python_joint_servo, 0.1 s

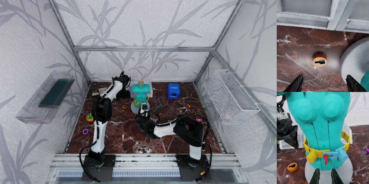R joints 63 111 51 42 57 23, 328 27 139, 98 8 -18, 6 -99 -13, 17. L joints -16 129 116 -71 0 -26, 442 171 96, 9 -3 -100, 15 -99 4, 62. Camera -120 57 887, 63 -1 -77, 0 -100 1
right.servo_j([1.102, 1.936, 0.890, 0.731, 1.000, 0.405])
right.gripper.move(0.017)
left.servo_j([-0.288, 2.250, 2.032, -1.239, 0.004, -0.452])
left.gripper.move(0.062)

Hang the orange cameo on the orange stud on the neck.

right.gripper.move(0.016)
left.servo_j([-0.290, 2.279, 2.000, -1.270, 0.003, -0.473])
